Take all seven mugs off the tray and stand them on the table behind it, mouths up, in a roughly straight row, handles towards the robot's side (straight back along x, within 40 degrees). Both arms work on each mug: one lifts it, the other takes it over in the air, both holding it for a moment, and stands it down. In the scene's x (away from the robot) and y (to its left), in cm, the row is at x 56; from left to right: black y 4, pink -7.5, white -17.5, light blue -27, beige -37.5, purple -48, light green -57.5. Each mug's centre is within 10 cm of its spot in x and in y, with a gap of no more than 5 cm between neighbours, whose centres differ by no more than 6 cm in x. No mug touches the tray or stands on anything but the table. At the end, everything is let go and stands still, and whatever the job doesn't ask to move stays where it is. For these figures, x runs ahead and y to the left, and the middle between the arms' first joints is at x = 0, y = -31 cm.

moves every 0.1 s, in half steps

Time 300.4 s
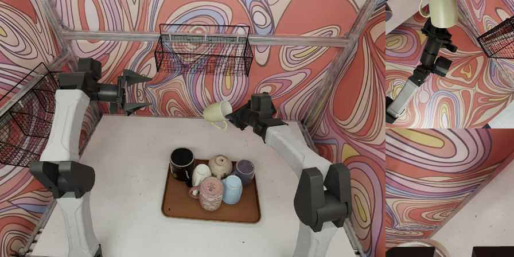C547 R536648407474547584553580472006 L469593377596521517499441581074

R576542503478518471495
R583552509474520472495
R575556509474518474495
R583564509468520474495
R588570504464522472495
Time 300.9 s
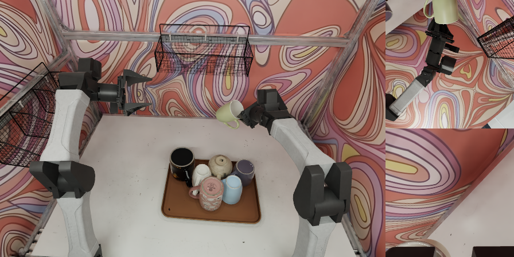C547 R549651410491558581558569457006 L469593377596521517499441581074

R580564501466520476495
R588562492466520474495
R591562484464520472495
R583556483466518474495
R587556476464518474495
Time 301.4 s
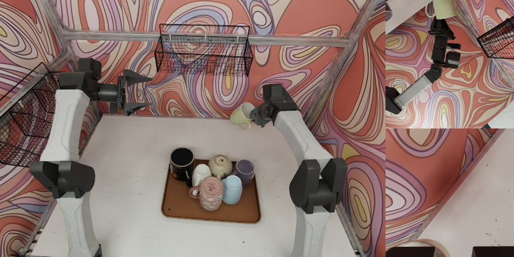C547 R565656411511569572559554440006 L469593377596521517499441581074

R590558468460518473495
R582556467462516474495
R587558458460516475495
R591558450456516475495
R583554451458514475495
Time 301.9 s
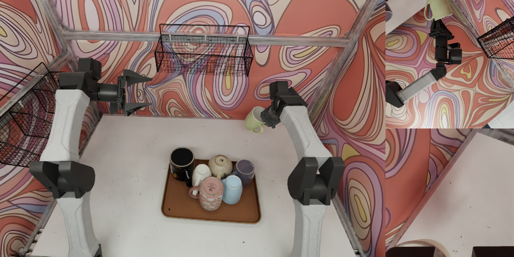C547 R580659408528576559556537425006 L469594377596521517499441581074

R577550449460514477495
R565548446463510478495
R555544448465508482495
R547540455467504484495
R541536459471504486495
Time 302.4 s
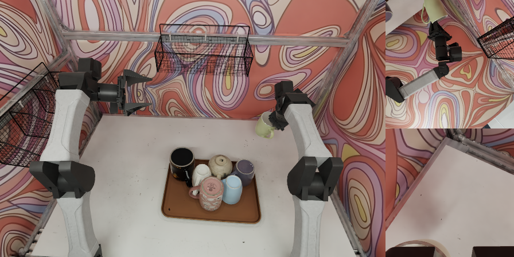C547 R590661403540579547552522418006 L469594377596522517499441581074

R534536464473502488495
R528536466475502490495
R526534468475500492495
R526532470477500491495
R528532470477500491495
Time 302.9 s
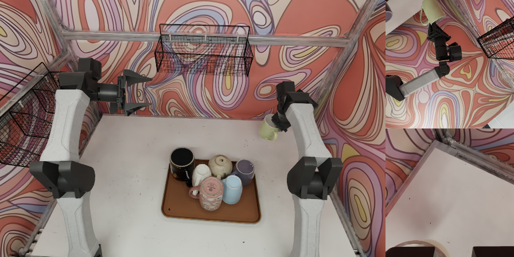C547 R593662401543580542551517415006 L469594377596522517499441581074

R528532470477500491495
R522532473477500491495
R517532477480498493495
R513532477482498493495
R511530477482498495495
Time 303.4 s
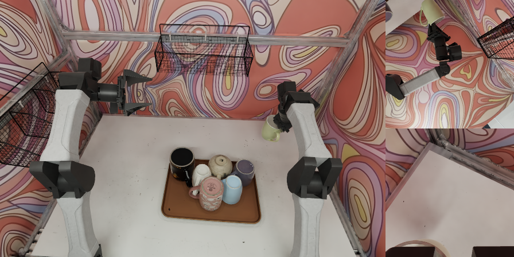C547 R595662400545580539550514414006 L469594377596522517499441581074

R511532477482498495495
R511530479482498495495
R509528481484498497495
R507522486488498497495
R505510492494498498495
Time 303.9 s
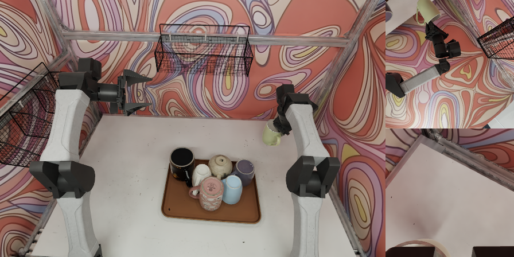C547 R596666398546582534551507414006 L469594377596522517499441581074

R504500496
hold
hold
R498494502
R498488504
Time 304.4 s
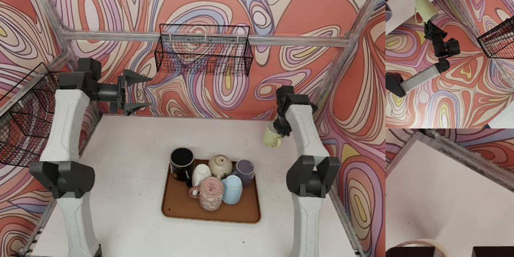C547 R596668396546583532551504414006 L469593377596522517499441581074

R498486504
R498486504
R498488504
R498488504
R498486506
R498482506506500500495
R498482506506500500495
R499498510506500498495
R499514512506500494495
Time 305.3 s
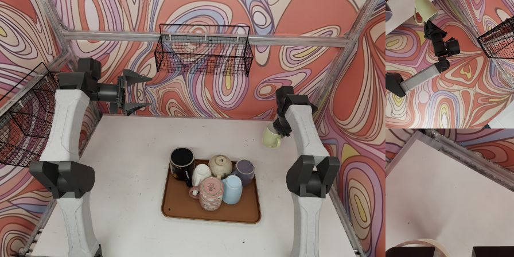C547 R596668397547582532551505414006 L469593377596522517499441581074

R499530512503500492495
R501542508501502492495
R499542510501500492495
R497530510502500494495
R493518512504498496495
